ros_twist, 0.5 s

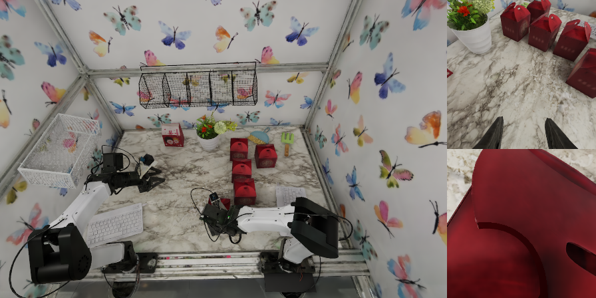R 153 -53 52, 42 17 -89, 43 -90 3, 84. L 289 204 182, 42 -73 -53, -86 -51 1, 47. Camera -147 -82 893, 63 2 -78, 0 -100 -3

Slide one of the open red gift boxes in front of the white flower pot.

right_twist: {linear: {x: 0.104, y: 0.056, z: -0.002}, angular: {x: 0.02, y: -0.07, z: 0.23}}
right_gripper: {position: 0.084}
left_twist: {linear: {x: 0.001, y: 0.000, z: 0.000}, angular: {x: 0.00, y: 0.00, z: 0.00}}
left_gripper: {position: 0.046}
